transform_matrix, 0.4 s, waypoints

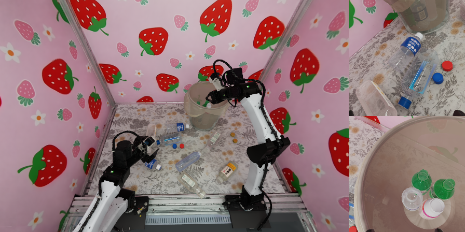R 468 -148 341, 58 41 -70, 53 -85 -5, 53. L 246 184 214, 74 -55 -39, -67 -66 -35, 86. Camera -118 62 883, 64 0 -77, -1 -100 -1
right matrix: 0.617 0.527 0.585 0.468 0.339 -0.848 0.407 -0.148 0.710 -0.052 -0.702 0.341; gripper: 0.053
left matrix: 0.064 -0.667 0.742 0.246 -0.518 -0.658 -0.546 0.184 0.853 -0.350 -0.388 0.214; gripper: 0.086

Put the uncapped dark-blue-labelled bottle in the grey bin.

right matrix: 0.511 0.381 0.770 0.432 0.218 -0.924 0.313 -0.179 0.831 0.008 -0.556 0.396; gripper: 0.066
left matrix: 0.063 -0.669 0.741 0.246 -0.523 -0.654 -0.546 0.184 0.850 -0.353 -0.391 0.213; gripper: 0.087
